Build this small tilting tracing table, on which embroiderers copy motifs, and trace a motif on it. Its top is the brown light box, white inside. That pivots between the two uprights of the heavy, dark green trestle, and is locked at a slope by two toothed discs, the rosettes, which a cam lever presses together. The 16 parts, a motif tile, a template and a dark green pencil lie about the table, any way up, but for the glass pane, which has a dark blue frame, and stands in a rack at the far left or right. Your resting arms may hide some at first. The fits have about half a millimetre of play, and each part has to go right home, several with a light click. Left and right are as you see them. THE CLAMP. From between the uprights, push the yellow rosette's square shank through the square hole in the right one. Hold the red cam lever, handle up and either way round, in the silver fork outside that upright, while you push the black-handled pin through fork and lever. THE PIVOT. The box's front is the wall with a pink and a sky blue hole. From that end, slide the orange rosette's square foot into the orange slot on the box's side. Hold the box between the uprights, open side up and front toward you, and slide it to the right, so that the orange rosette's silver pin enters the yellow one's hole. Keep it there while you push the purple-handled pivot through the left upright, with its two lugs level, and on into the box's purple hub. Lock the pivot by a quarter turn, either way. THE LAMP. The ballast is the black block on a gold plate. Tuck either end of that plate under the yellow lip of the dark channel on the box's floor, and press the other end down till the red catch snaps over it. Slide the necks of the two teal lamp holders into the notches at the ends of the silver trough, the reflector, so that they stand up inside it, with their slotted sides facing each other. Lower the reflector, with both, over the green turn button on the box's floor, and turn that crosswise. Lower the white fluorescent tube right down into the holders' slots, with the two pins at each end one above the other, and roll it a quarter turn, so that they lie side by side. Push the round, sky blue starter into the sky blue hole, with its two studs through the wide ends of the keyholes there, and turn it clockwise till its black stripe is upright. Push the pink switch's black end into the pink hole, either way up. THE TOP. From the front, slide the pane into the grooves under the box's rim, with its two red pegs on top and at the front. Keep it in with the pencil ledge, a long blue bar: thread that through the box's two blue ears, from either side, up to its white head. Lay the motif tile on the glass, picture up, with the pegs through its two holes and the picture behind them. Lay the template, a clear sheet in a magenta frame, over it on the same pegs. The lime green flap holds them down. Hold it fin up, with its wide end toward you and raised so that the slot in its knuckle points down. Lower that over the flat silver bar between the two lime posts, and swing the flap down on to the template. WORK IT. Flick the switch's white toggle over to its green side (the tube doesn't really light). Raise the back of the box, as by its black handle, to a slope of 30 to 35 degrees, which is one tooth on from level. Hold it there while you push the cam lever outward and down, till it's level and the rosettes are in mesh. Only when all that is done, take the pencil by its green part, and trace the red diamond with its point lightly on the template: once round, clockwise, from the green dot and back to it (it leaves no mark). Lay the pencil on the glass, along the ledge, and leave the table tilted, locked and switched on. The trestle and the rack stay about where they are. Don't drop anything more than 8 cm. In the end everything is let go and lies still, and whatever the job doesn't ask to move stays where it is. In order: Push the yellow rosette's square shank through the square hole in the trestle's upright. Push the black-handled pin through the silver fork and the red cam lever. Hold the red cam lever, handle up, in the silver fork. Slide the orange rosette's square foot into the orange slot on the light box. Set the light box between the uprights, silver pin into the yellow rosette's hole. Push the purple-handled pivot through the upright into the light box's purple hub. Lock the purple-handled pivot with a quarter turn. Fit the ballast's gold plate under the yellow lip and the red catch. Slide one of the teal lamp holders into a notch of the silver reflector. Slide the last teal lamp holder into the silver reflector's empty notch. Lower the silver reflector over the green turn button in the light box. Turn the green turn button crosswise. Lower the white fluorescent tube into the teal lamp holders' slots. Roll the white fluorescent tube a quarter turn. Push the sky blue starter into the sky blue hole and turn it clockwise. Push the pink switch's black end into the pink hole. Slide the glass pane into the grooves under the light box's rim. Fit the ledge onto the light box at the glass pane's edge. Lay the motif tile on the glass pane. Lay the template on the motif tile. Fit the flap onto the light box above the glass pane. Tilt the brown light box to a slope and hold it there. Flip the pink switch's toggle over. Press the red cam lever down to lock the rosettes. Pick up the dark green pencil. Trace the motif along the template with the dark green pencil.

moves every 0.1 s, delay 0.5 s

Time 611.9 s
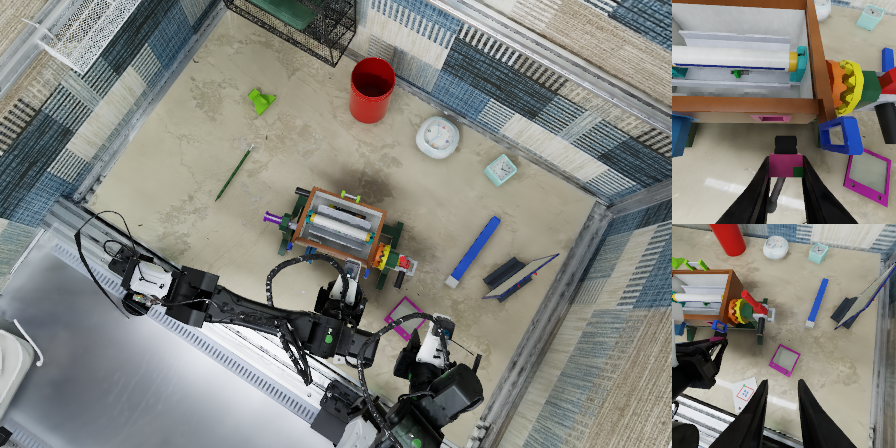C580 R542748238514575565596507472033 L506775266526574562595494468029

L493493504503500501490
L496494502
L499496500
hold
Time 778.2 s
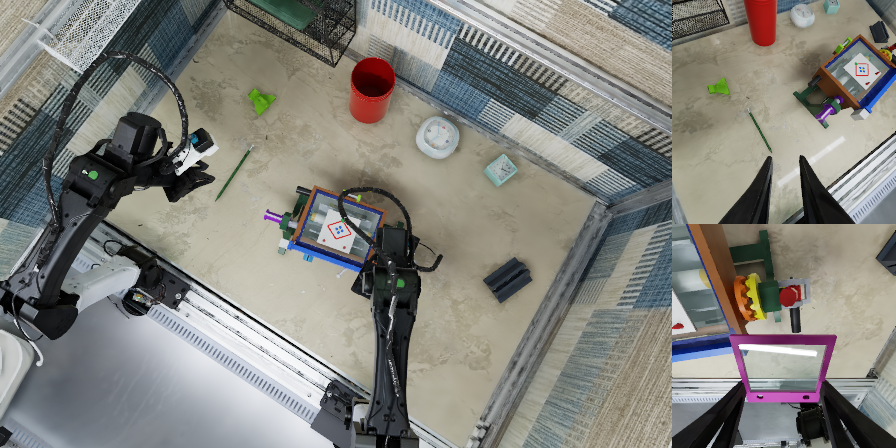C580 R523753262507600502589495455075 L433740319557580519547487413027

R469499530500494503490
R468503526498496503490
R467509520497500502490
R469511513496504500490
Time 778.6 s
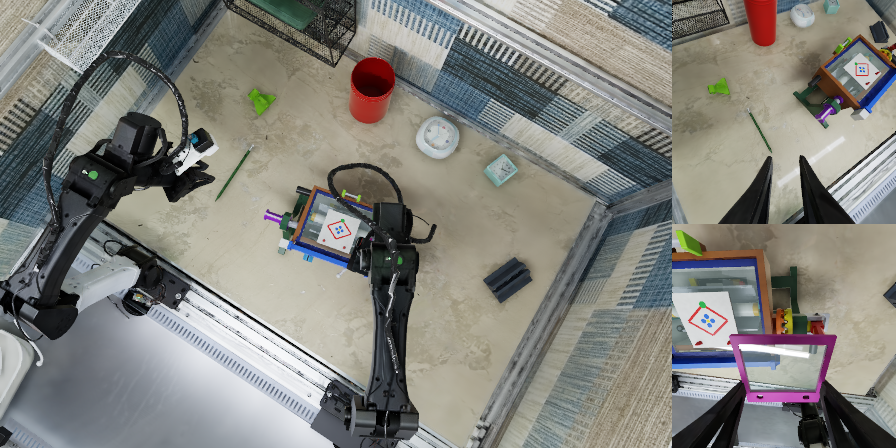C580 R519749275502600508593501465075 L433740319557580519547487413027

R471510508496506499490
R476507507497506499490
R484502505498506499490
R490502502498505499490
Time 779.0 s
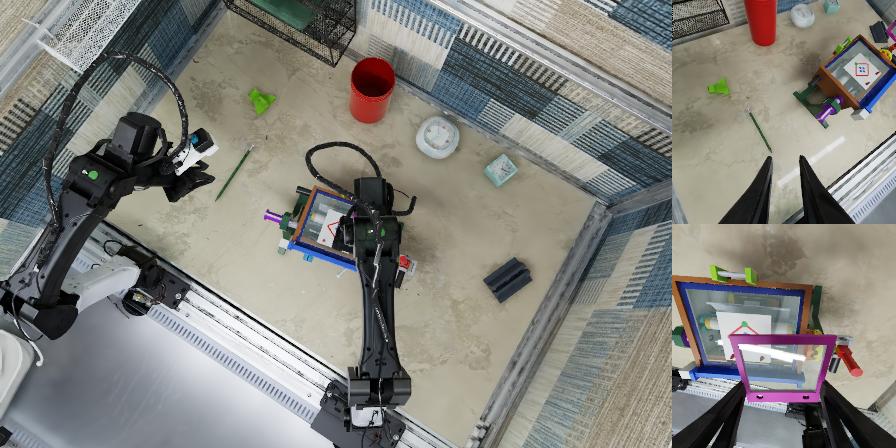C580 R511751284500600508596502471075 L433740319557580519547487413027

R491502501499504499490
R491503500499503499490
R490504501499503498490
R491506501499502498490
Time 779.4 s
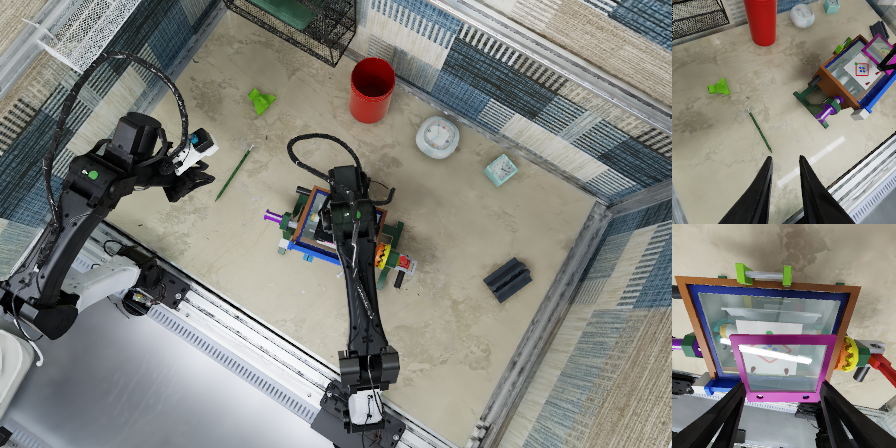C580 R503757288500600503595501469075 L433740319557580519547487413027

R493508501
R495508501
R497507500
R497504500
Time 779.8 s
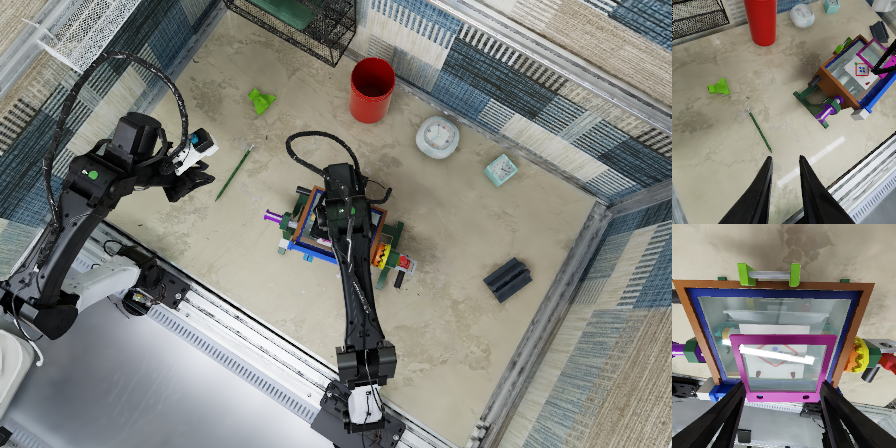C580 R501758288500600502594501466075 L433740319557580519547487413027

R497501500
R497499500
R497497499
R497497498
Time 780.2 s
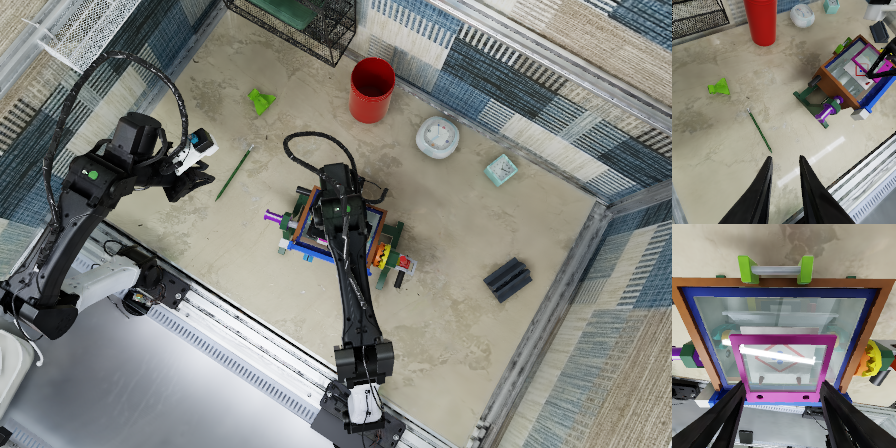C580 R500761289500600501594500465075 L433740319557580519547487413027

R498497499
R499498499
R501498499
R501498499
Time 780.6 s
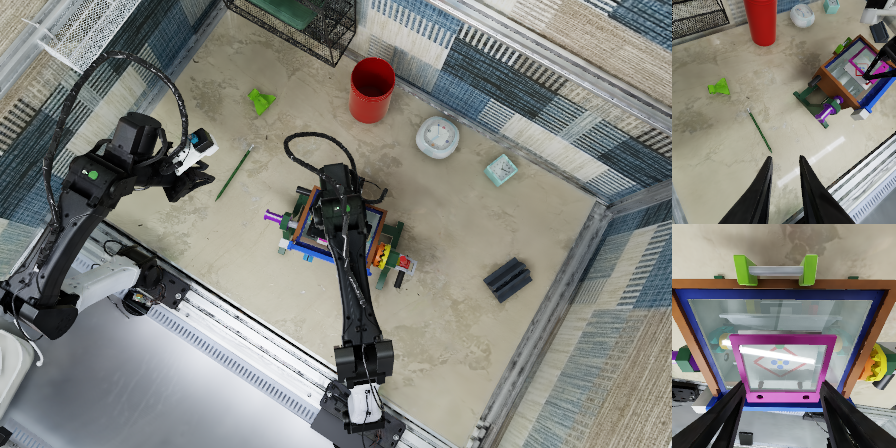C580 R500762289500600501594500465075 L433740319557580519547487413027

R501498499
R500498499
R500498500
R500498500
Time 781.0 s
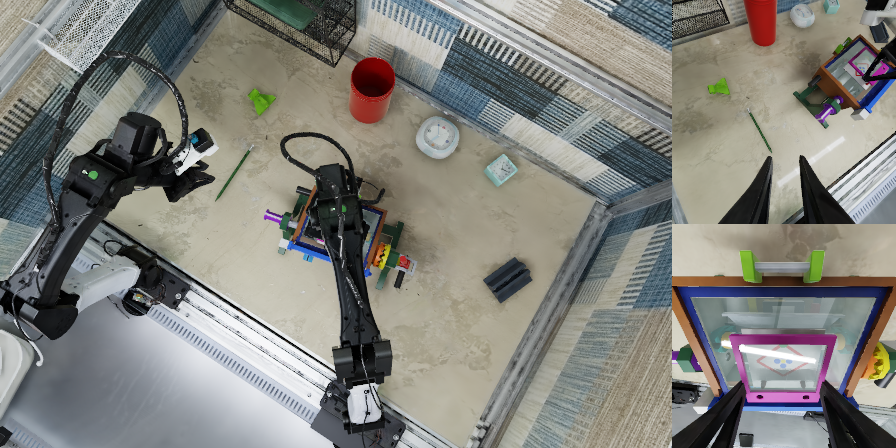C580 R499762289501600501594499465075 L433740319557580519547487413027

R500498500
R500498501
R500498501
R500498501
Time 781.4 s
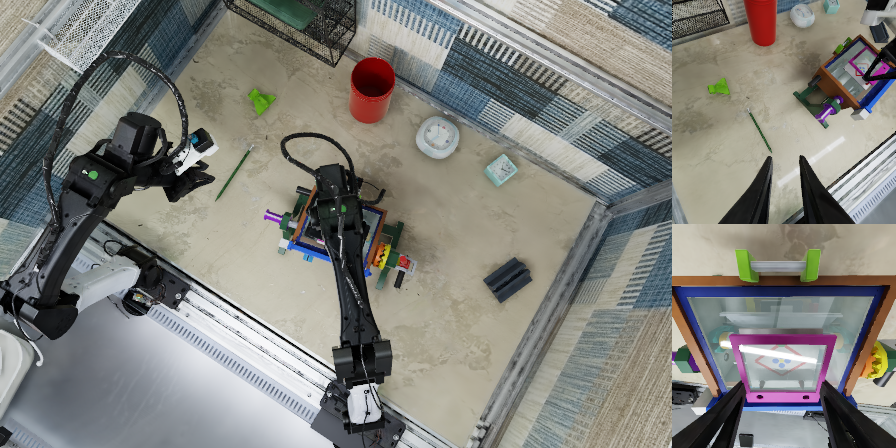C580 R499762289502600501593499464075 L433740319557580519547487413027

hold
hold
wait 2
R499500500
R499501500
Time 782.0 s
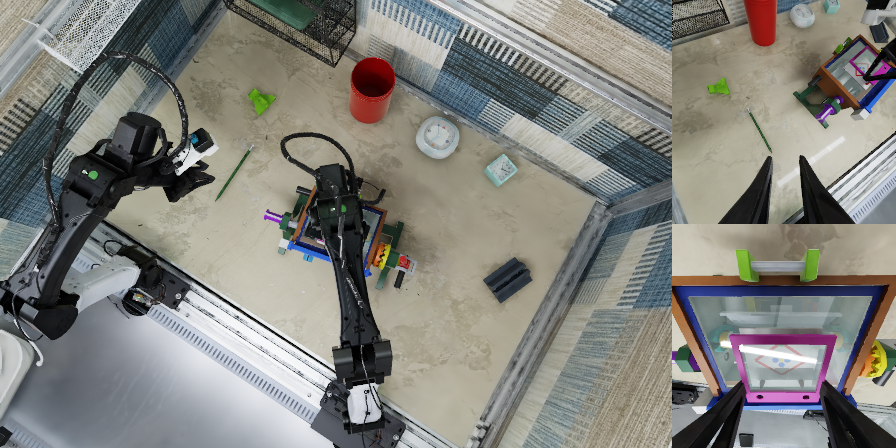C580 R499762289502600501593499464075 L433740319557580519547487413027

R498503500
R498504499
R498504499
R498503499
R498502499
R498502499
R498502498
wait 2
R500497500
R500497500
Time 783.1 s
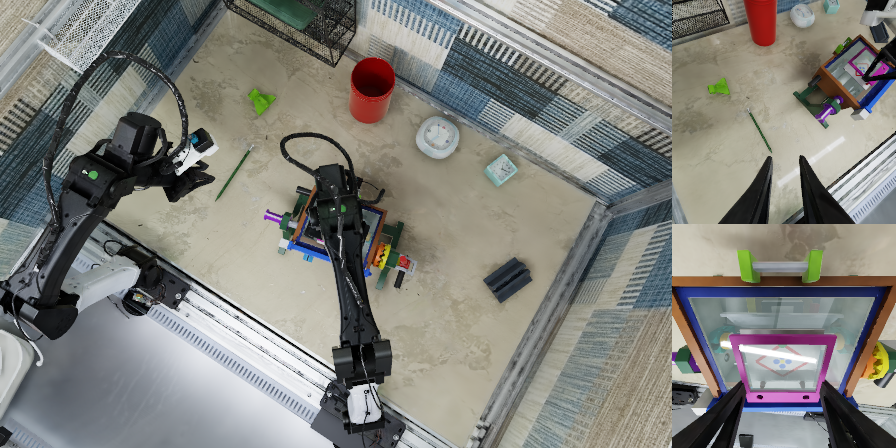C580 R499762289502600501594499465075 L433740319557580519547487413027

hold
hold
hold
hold
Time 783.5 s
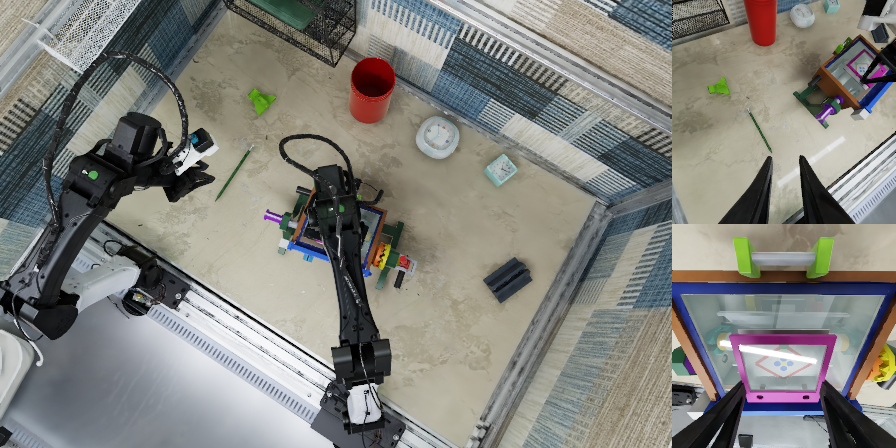C580 R498763289502600500594499465075 L433740319557580519547487413027

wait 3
R500502500
R500504501
R500505501
R500506501
R500507501
R500507501
R501506501
R501505501
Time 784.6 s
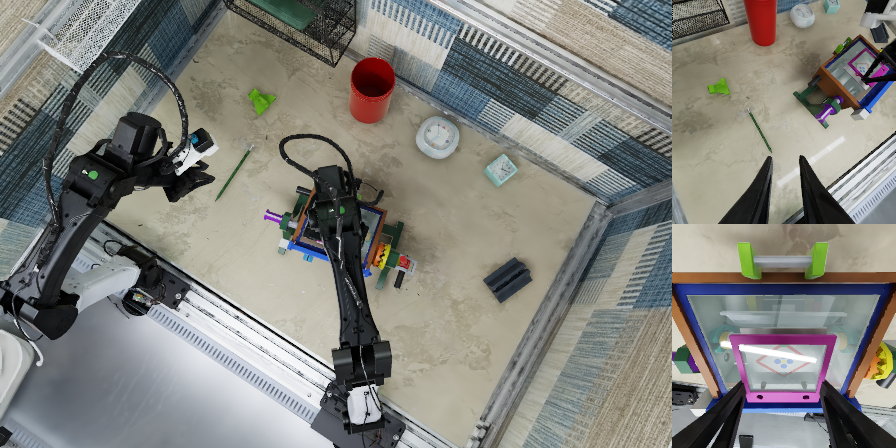C580 R498763288502600501593499465075 L433740319557580519547487413027

R500503500
hold
hold
hold
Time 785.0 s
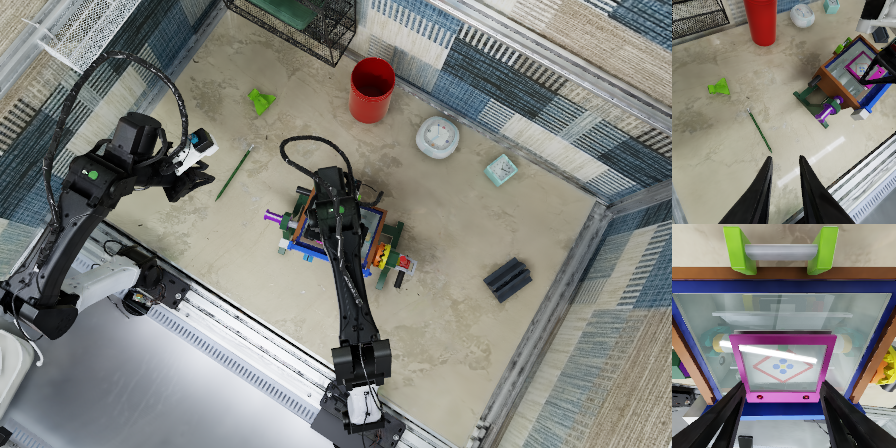C580 R498765288502600500593498465075 L433740319557580519547487413027

hold
hold
hold
hold
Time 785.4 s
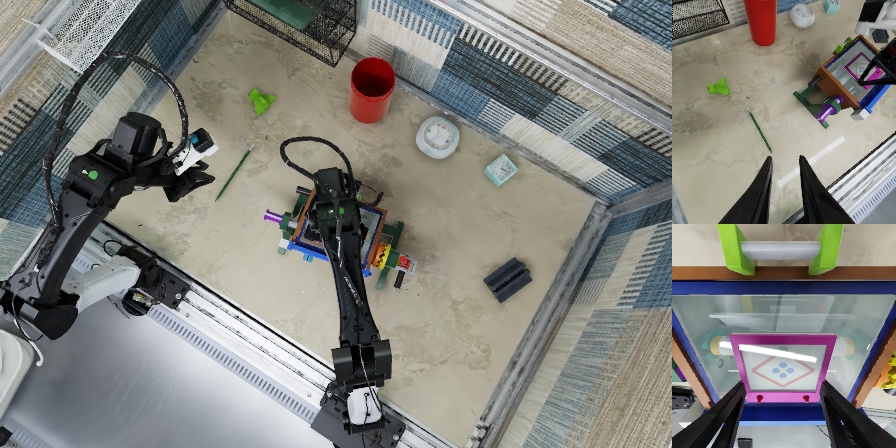C580 R498766288502600501593499465075 L433740319557580519547487413027

hold
hold
R500500500500500501514
R501500500500500501514
R501500500500500501512
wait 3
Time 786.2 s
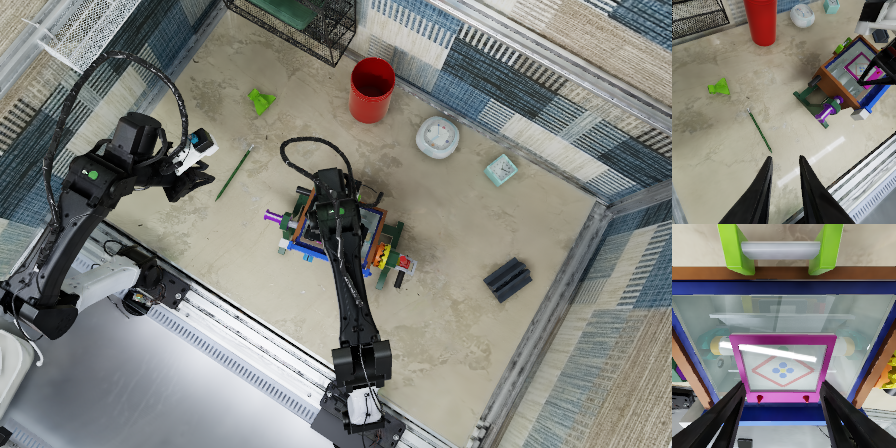C580 R498766288502600501593499465075 L433740319557580519547487413027

hold
hold
hold
hold
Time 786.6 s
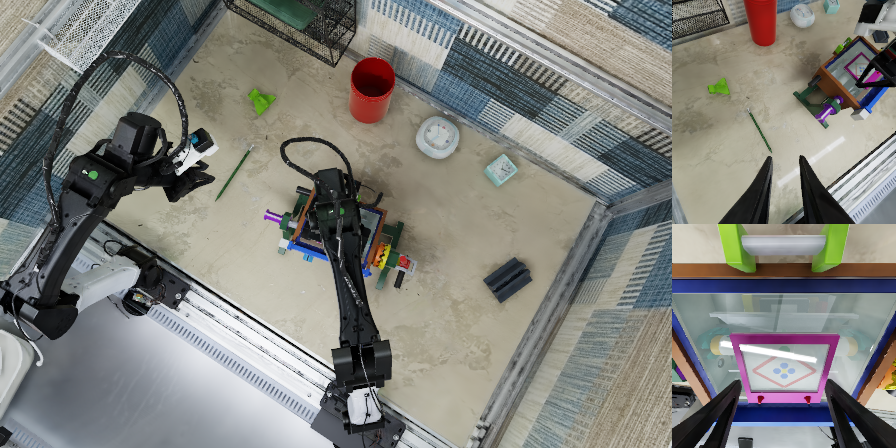C580 R498766288501600501594500465087 L433740319557580519547487413027

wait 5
R500495500 L503506509501499499517
R500491500 L506511519503497498517
R501482500 L509519530505495497510
R501476500 L511522538506494496500
R502480498 L510517536507494496500
R506488498499499503500 L510515539509493495500
R510496499500497506500 L510516541510493494500
R512495502502497509500 L509520545511492494500
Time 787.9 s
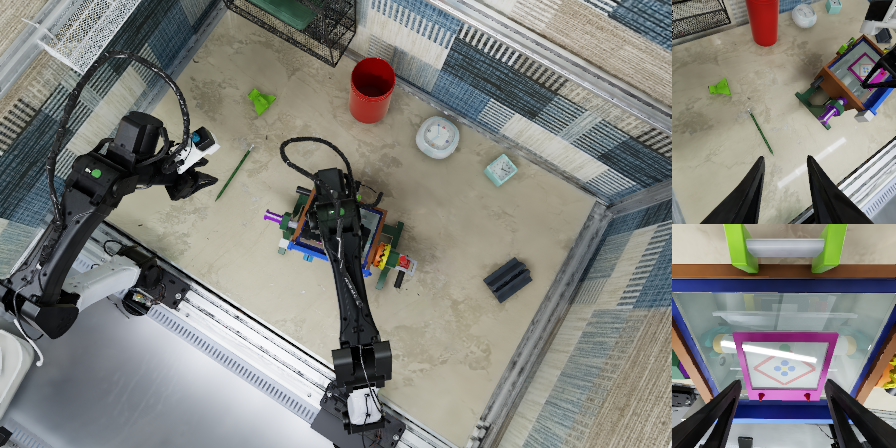C580 R498764289501600502594500465087 L434744322557580520549487414043

R508495503503497508500 L508514537509493495500
R505493505507495509500 L507513538511492494500
R505493506509494510500 L506512540512492493500
R507493508511493512500 L504520544512490493500
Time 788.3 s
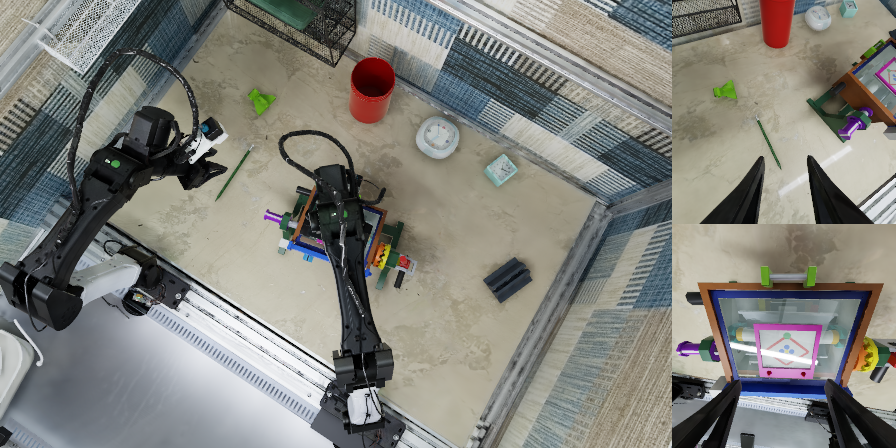C580 R499757289498600506594503465087 L436751330558578525552489416043

R506493510510495509500 L504515536510492494500
R507493511511494509500 L503513537512492493500
R506494511512493509500 L503511540514491492500
R508494510513492510500 L501517544514489492500
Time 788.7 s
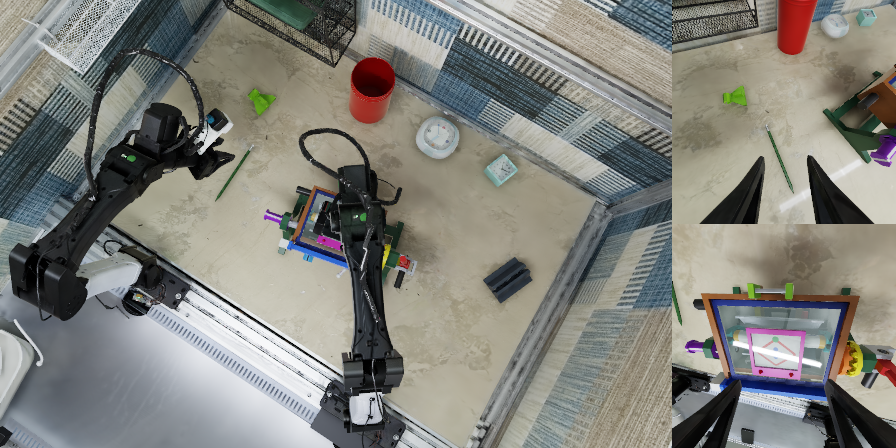C580 R503754290491599510594512467087 L438759339559574533557491419043

R506494510512494508500 L501513536512491494500
R508494510513493507500 L502509538513491493500
R509496509514492507500 L503507541515490492500
R513497508516491507500 L503515545515489491500
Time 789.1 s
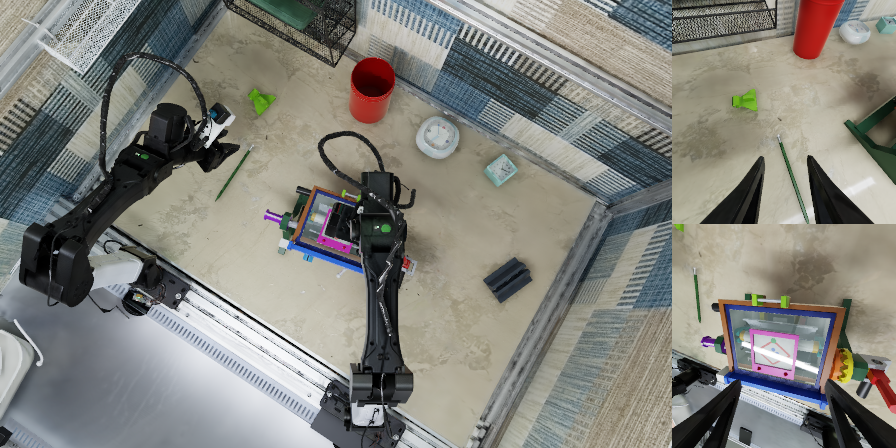C580 R507751291482597519593523472087 L438767348559569542563493423043

R511497509514493506500 L501511535512491493500
R513499508515492505500 L507506535511493494500
R514502507516491505500 L515502538512495494500
R516505504517490505500 L520506540510495495500
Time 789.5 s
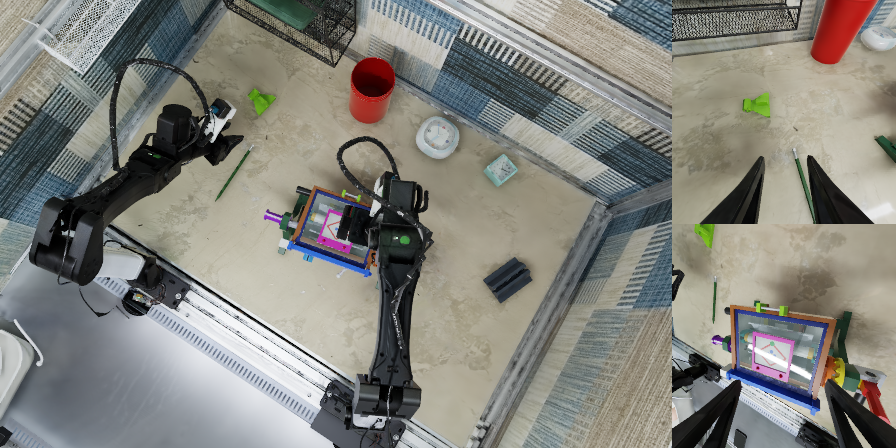C580 R511749292473592529592533481087 L438777358558562553570496428043

R515503505515492504500 L519504534509496496500
R512504505515492503500 L513492524509497496500
R509506504514492503500 L509485516508498496500
R508508501513492502500 L506484513507499497500
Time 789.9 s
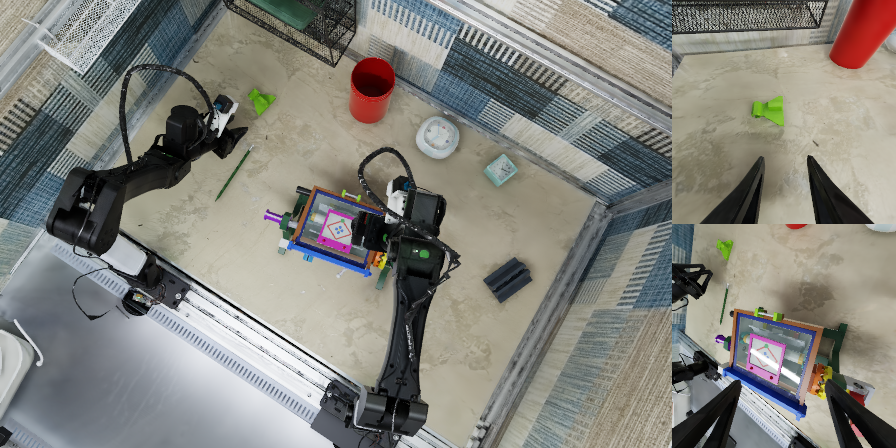C580 R517749292468587537591539488087 L439785365557558558574496433043

R509507502511494502500 L506488510506499498500
R507505503510494502500 L505489509505499498500
R505503503509495502500 L505491508505499499500
R503503503508495502500 L504493507503499499500
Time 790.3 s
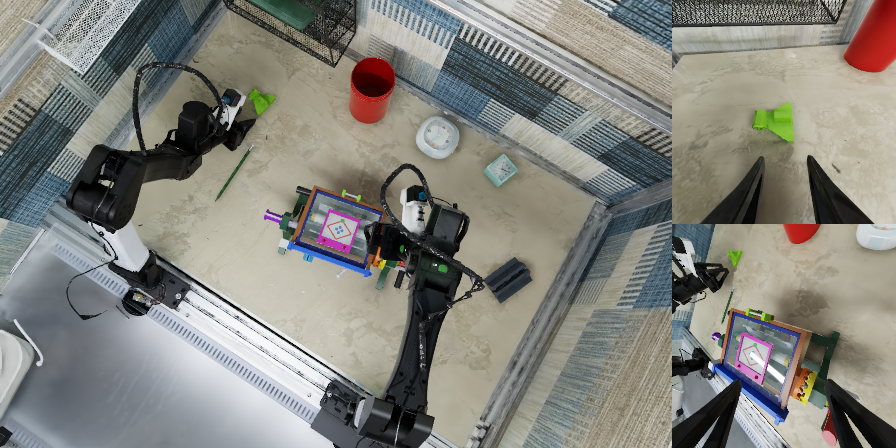C580 R523752290463582545590542497087 L442790372556556562576497435043

R503503502508496502500 L503496504
R503503502507496502500
R503504501507497502500
R501502503505497502500 L500502499
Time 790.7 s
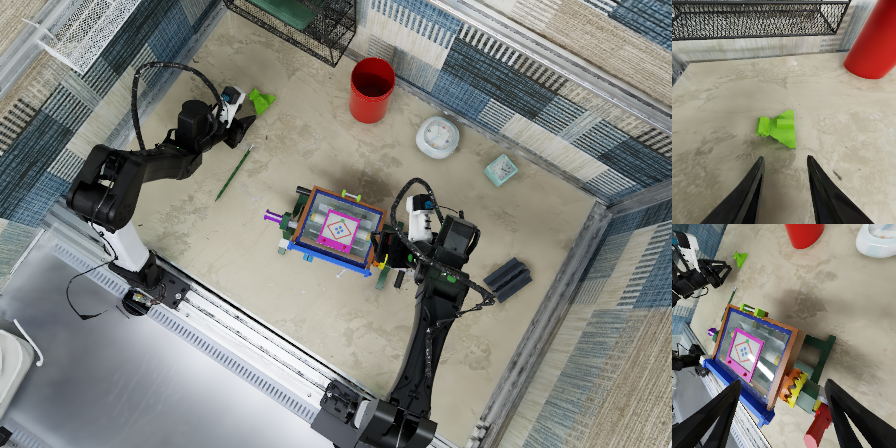C580 R527755289460577550590543504087 L442788374556552564576498436043

R499501503504497502500
R498500504504498501500
R498500504503498502500
R498500504502498502500
